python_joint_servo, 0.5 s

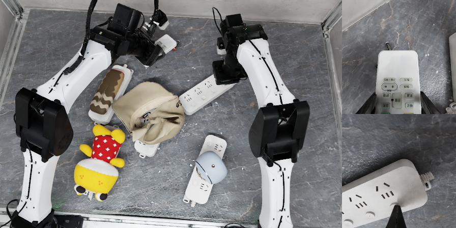R joints 13 141 130 -77 0 0, 473 -197 51, 2 1 -100, 23 -97 0, 0. L joints -22 137 122 -38 17 16, 546 34 100, 42 -48 -77, -70 -71 7, 54. Camera 60 -44 841, 34 2 -94, 6 -100 0
right.servo_j([0.225, 2.466, 2.260, -1.340, 0.006, -0.006])
right.gripper.move(0.000)
left.servo_j([-0.377, 2.397, 2.125, -0.658, 0.300, 0.283])
left.gripper.move(0.054)

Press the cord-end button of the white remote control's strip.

right.servo_j([0.204, 2.210, 2.120, -1.440, 0.007, 0.134])
left.servo_j([-0.436, 2.384, 2.146, -0.688, 0.285, 0.263])
left.gripper.move(0.048)
